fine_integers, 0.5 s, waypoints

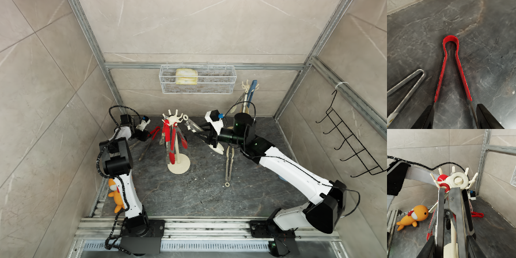R 300 50 381, 33 93 -15, 94 -33 0, 35. L 522 379 66, 54 -33 -78, -50 -87 2, 49. Camera -114 72 885, 64 0 -77, 1 -100 1
29996,4958,38077,-15820,-11168,-13632,3535,52157,37870,6640,27011,-7081,9507,4903

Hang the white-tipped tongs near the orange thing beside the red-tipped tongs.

29868,5767,37497,-15778,-11214,-13579,0,52157,37871,6642,26994,-7094,9520,4984
